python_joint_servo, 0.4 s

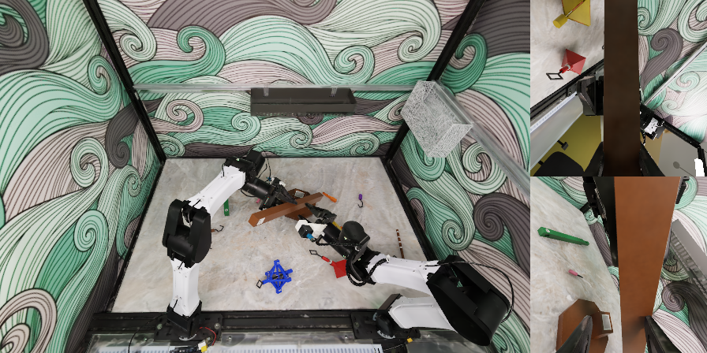R joints 37 77 20 53 -2 -55, 303 -66 189, 77 63 -6, 40 -42 82, 48. L joints -26 114 101 -66 72 -40, 295 -16 235, -35 -88 -31, 34 -43 84, 28. Camera -135 75 876, 65 -1 -76, -1 -100 1
right.servo_j([0.652, 1.340, 0.352, 0.922, -0.034, -0.954])
right.gripper.move(0.048)
left.servo_j([-0.445, 1.998, 1.763, -1.147, 1.252, -0.699])
left.gripper.move(0.028)

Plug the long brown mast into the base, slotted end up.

right.servo_j([0.629, 1.419, 0.411, 1.017, -0.100, -0.980])
right.gripper.move(0.047)
left.servo_j([-0.465, 2.001, 1.760, -1.177, 1.283, -0.694])
left.gripper.move(0.000)
